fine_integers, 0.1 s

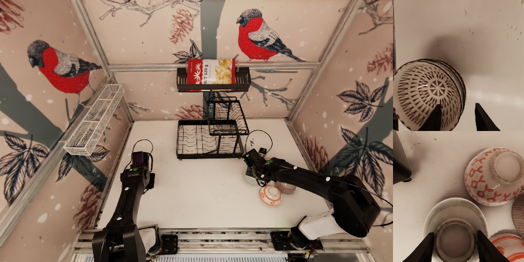R 297 -194 72, 48 -20 -85, -38 -92 1, 47. L 243 373 97, 31 25 -92, 5 -97 -25, 38. Camera -107 112 855, 66 -1 -75, -3 -100 -2
29683,-19352,7202,28659,-5662,8061,4739,24309,37315,9686,-28507,-111,-4596,3759

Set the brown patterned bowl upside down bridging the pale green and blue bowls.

29394,-19521,5904,28632,-5661,8013,226,24513,37431,8550,-28600,-47,-4683,3792
